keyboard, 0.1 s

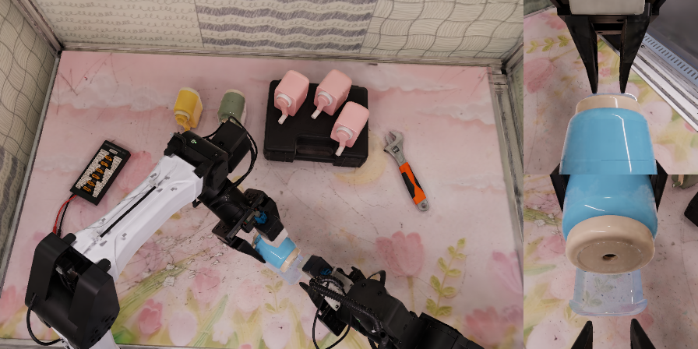R 90 764 87, -60 64 48, 63 0 78, 29. L 15 734 147, 64 58 -50, -62 1 -78, 56. Camera 911, 0 94 35, 100 0 0

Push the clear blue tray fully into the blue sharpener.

R> a4 r1 w3 x1 L> x41
